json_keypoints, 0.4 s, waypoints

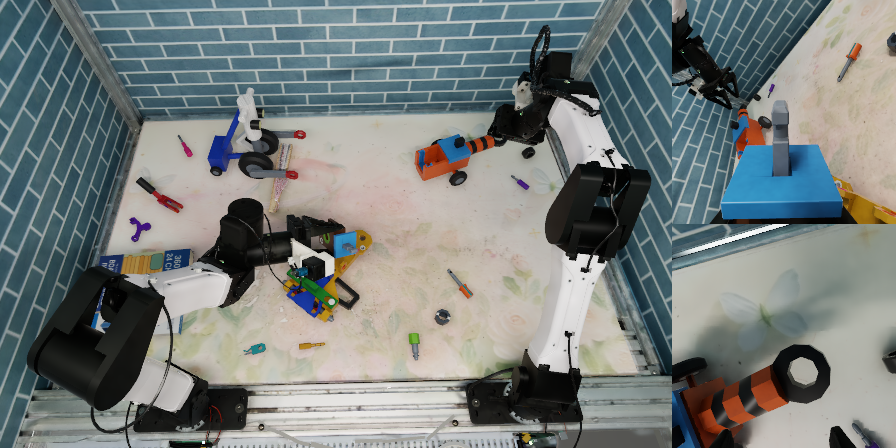R 562 -360 113, 48 10 -87, -14 -97 -19, 54. L 274 30 148, 24 -94 -23, -61 3 -79, 48. Camera -100 31 833, 51 0 -86, -2 -100 -1
{"right": {"points": [505.0, -372.5, 217.6, 567.3, -324.2, 119.8, 557.2, -396.2, 105.8]}, "left": {"points": [244.9, 143.5, 174.8, 252.8, 31.4, 120.8, 294.4, 29.1, 174.3]}}

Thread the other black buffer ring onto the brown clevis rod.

{"right": {"points": [508.9, -433.0, 200.1, 569.6, -390.7, 98.8, 569.1, -463.6, 94.3]}, "left": {"points": [244.9, 143.7, 174.7, 257.2, 31.3, 126.2, 290.2, 29.5, 168.8]}}
